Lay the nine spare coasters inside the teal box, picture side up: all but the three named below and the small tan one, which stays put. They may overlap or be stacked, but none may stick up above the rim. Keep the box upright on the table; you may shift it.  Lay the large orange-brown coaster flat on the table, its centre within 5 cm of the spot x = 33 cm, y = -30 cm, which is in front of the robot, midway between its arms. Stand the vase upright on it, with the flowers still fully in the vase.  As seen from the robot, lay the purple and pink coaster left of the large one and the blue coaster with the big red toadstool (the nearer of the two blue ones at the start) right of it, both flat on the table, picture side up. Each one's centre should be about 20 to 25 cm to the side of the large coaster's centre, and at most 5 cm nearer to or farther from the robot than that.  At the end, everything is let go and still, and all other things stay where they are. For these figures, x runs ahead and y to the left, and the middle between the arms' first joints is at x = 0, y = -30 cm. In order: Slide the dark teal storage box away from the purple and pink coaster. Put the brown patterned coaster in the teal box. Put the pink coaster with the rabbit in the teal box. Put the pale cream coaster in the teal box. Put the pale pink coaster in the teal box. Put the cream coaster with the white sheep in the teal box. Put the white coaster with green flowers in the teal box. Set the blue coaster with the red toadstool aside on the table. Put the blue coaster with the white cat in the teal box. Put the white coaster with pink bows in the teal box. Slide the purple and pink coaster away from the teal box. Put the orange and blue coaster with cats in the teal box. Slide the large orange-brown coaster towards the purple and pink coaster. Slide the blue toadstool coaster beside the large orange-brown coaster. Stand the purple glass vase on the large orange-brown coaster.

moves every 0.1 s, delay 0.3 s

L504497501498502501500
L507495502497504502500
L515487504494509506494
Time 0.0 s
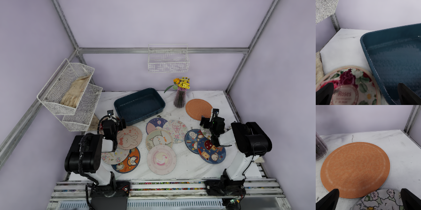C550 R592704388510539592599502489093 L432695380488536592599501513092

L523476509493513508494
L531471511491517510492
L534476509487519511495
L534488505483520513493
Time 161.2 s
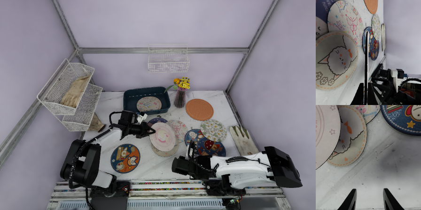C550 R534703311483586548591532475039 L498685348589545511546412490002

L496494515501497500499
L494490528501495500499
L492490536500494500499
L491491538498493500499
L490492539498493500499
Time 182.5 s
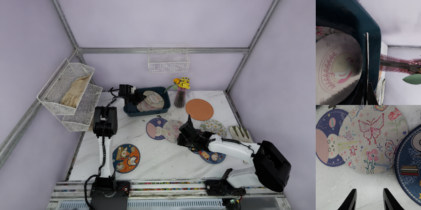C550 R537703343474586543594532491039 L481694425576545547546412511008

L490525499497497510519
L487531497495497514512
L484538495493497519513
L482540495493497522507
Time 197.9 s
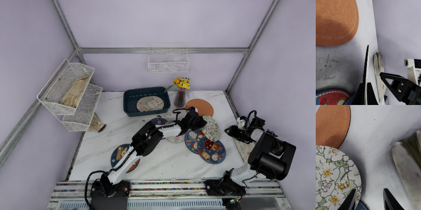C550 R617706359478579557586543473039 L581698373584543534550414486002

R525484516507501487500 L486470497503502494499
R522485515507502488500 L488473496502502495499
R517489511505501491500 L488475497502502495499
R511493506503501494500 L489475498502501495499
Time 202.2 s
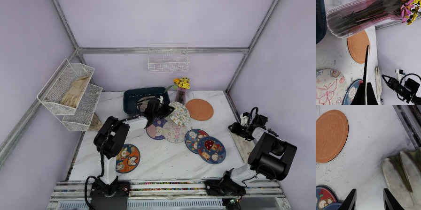C550 R623702364487578561590534474039 L527680388578538550547412493002

L469489514500498499499
L475488512
L475486514501498499499
L477484516502499499499
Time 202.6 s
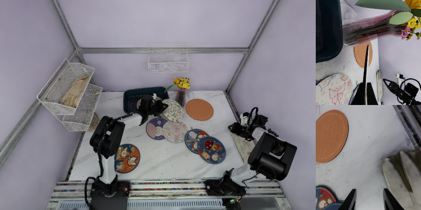C550 R623702364487578561590534474039 L517679394575539553548412496002

L472482522502499499499
L479482519503499499499
L479486521502498499499
L480495521500499500499
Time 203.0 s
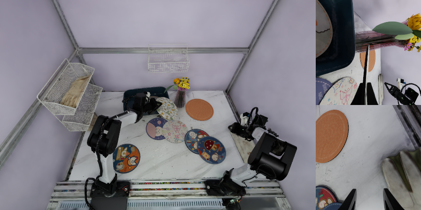C550 R623702364487578561590534474039 L507679399573539556548412500002

L475498527500498500499
L481501522
L479506524498498500499
L481507525498499500499
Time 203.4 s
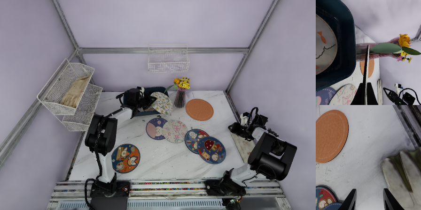C550 R623702364487578561590534474039 L498673407571536561547412498002

L477505532498498499499
L481504524
L481508524498498500499
L483511525498499500499
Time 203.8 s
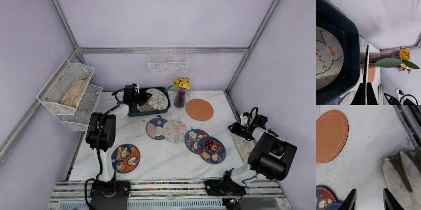C550 R623702364487578561590534474039 L490674416568536563547412500002

L484512527
L485526522498499500499
L489537515
L497545508
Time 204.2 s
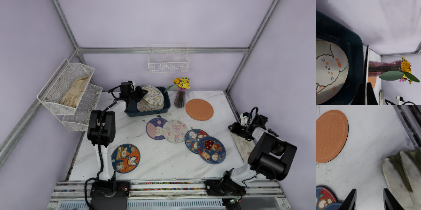C550 R623702364487578561590535474039 L483675424566536566547412501002

L502548505
L502542502501501499514
L502535502
L501524502502501500507
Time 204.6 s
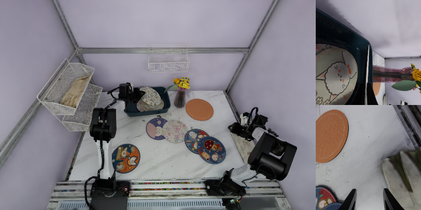C550 R623702364487578561590535474039 L479686427565538566547412505002

L500518502502501501500
L499516501501501503513
L497518500500500505515
L494525499498500509519
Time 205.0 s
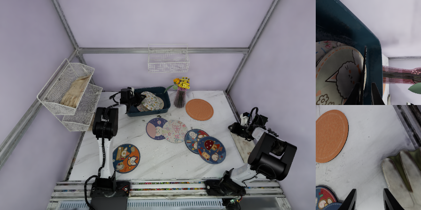C550 R623702364487578561590535474039 L479694427565538566547412504013

L491532498497499513511
L487541497496499517512
L484546497495499521507
L482545496495499522506
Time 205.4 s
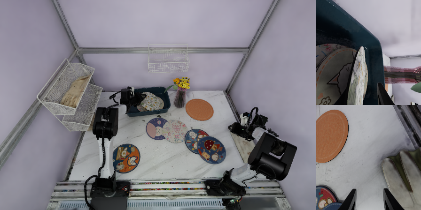C550 R623702364487578561590535474039 L479695428563540567553415500037

L480542496495499522500
L480529497496499520500
L480520498496499519500
L483502498496499515500
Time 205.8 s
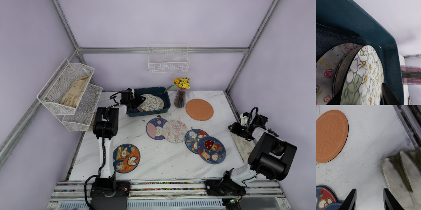C550 R623702364487578561590535474039 L475703426555552566568426502045

L485483499497499512500
L489461495499499505494
L491441492501499500494
L493437493502499497495
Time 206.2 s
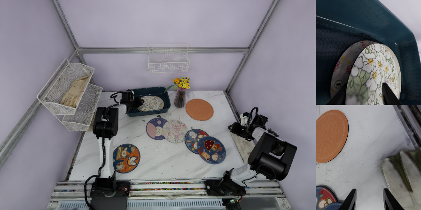C550 R623702364487578561590535474039 L470708425546562564578437504045

L496444494503499496500
L500466496501500496500
L502486495498500497500
L501494496497500497500
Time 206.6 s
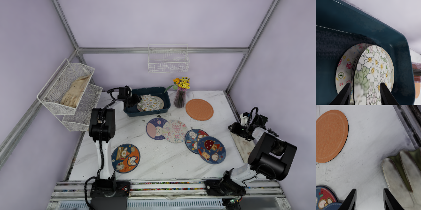C550 R623702364487578561590535474039 L467693424545560566578438503039

L501494498498499498500
L501493499
L500492499
L500492500
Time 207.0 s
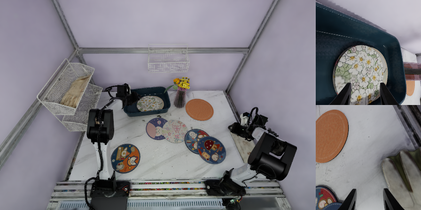C550 R623702364487578561590535474039 L468691422547560565578437503039

L501491501
L501490501
L500491501
L500494501
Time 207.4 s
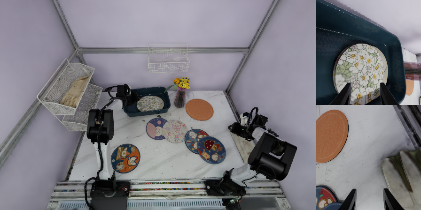C550 R623702364487578561590535474039 L468691422547561564577436505039

L500498501
hold
L500502500
L500502500
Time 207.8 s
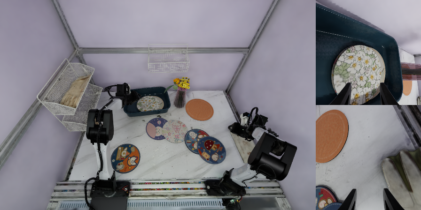C550 R623702364487578561590535474039 L468689422547560565576436504039

L500502500
L500502500
L500502500
L500502500
L500502500
L500502500
R497500495500499500500 L507502493498500500500
R495500489500498500500 L514501486497500501500
R492500481500496500500 L524501476496499501500
R490495477500495499500 L531502468494499502500
R488492477501494499500 L535502465494498503500
R486492476501493499500 L533503466494497503500
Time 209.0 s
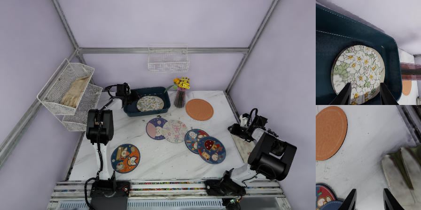C550 R622705360486579559590535474039 L469688421546561565576436505039

R485495475500492500500 L529507465493495503500
R485497473500492500500 L527509465492495504500
R484497474500491500500 L527510465492495504500
R483497474499490500500 L527510465492494504500
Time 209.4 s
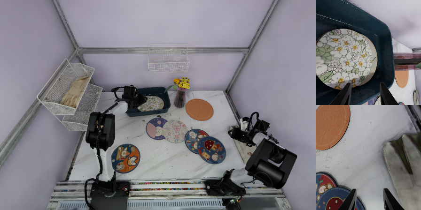C550 R620703353484579559592534479039 L482686410547563562577437506039

R483496475499489500500 L525511465492494504500
R483497477499488501500 L525511465492494504500
R482498478499488501500 L524512465492494505500
R482499480498488501500 L524513464492494505500
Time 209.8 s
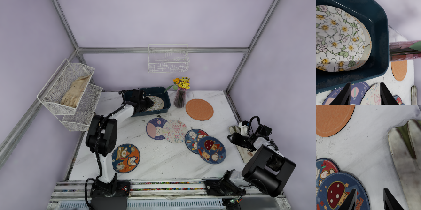C550 R616703345481580557593533486039 L494686400545568558579439510039

R483498483499488501500 L523514463492494505500
R484497487499488501500 L522514463491494505500
R485497489499488501500 L522514464492493505500
R487497492499488501500 L522514465492493506500
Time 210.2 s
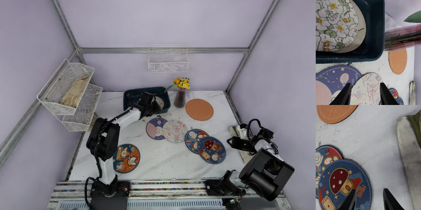C550 R613703340475581553595532495039 L505686390543571555580441514039

R489496495499488501500 L522513465493493506500
R490495497499488501500 L522511467493493506500
R492494500499488501500 L522509469494493505500
R493493502499488501500 L523508471494493505500
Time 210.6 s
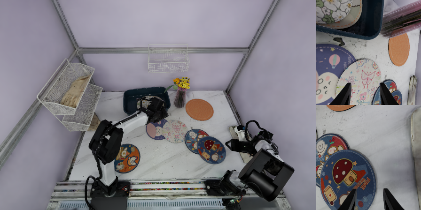C550 R610704336470582548595532504039 L516689378541577550581445519039

R492493502499488501500 L523512471494493506500
R491493503499488501500 L523517470493493507500
R491494503499488501500 L523523470493493508500
R492494503498488501500 L521528469492493509500
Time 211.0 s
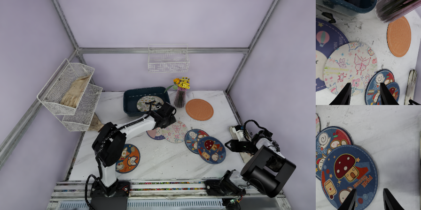C550 R609705336466583544594532512039 L525687369540579548581446522039

R493495504498488501500 L520529469492494509500
R494495505498488500500 L521527469492494509500
R494495505498489500500 L521526470493494509500
R495495505497489500500 L521527469493494509500
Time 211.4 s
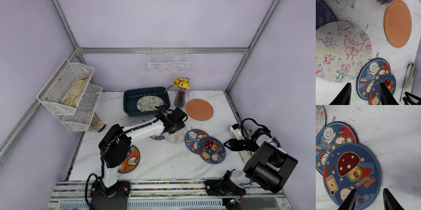C550 R607704337460583538591533524039 L537688358538582544582448526039

R496496505497489500500 L520528469493494510500
R496497506496489500500 L519529469493493511500
R496497506496489500500 L519529469494494511500
R496497507496489499500 L517531468494494511500
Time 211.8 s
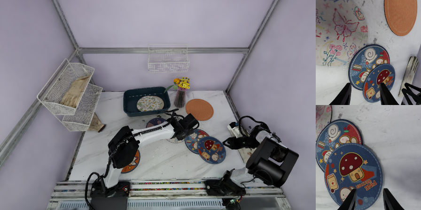C550 R606704340456583534588533533039 L548690348536585539582451530039

R497496507496489499500 L516531468494494511500
R497497508496489500500 L516532469494494511500
R497497508496489500500 L515532470495494512500
R497498507496490500500 L512532473495495512500
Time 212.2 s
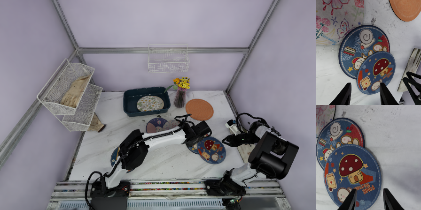C550 R605704343454584528585533542039 L559693338534588534582455535039

R496498503496492500500 L504531479496495512500
R497502501496493500500 L497534484497496512500
R497505500496495500500 L493536488498496512500
R497507500496495500500 L494537490499497511500
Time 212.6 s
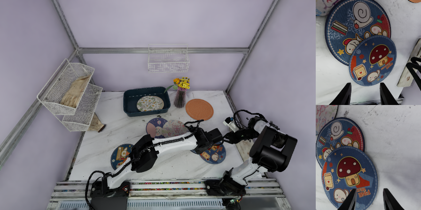C550 R605705347452585522580533550039 L569695329532590530582457538039

R498506501497496500500 L495536490499497510500
R499504503498497499500 L495533491500498509500
R500502503498498499500 L494528494500498509500
R500502503 L492527496501498508500
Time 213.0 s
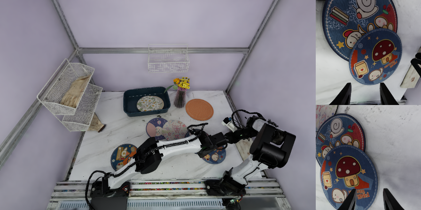C550 R605707347450585519578535552039 L570699327529591529582460541039

R501504502 L492528498501499508500
R501506502 L490532498501499508500
R500507501 L489535497501499509500
R499505500 L488534497501499509500
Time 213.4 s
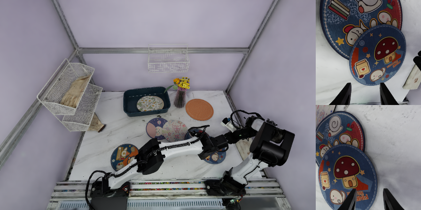C550 R605709347450585518578535553039 L571701325529591528582461542039

R498503498 L489530498501499509500
R497502497 L489529498501499509500
R497502496497499500500 L489528497501499509500
R496502495497499501500 L489528497501499509500
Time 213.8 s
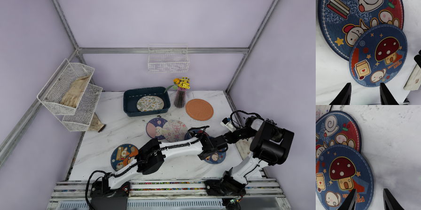C550 R606710349451585519578533553039 L571702325529591528582461542039

R496502495497499501500 L489528497501499509500
R496502495497499501500 L489526497500499508500
R497502495497499501500 L491519498500499506500
R497501496 L494508500500499504500
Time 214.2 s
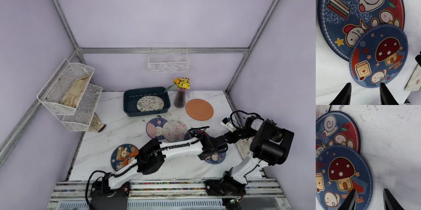C550 R606710349451585519578533553039 L571705325527592529583462542039

R498500496 L498499501
R499499498 L499496501
L501495501
L503495501
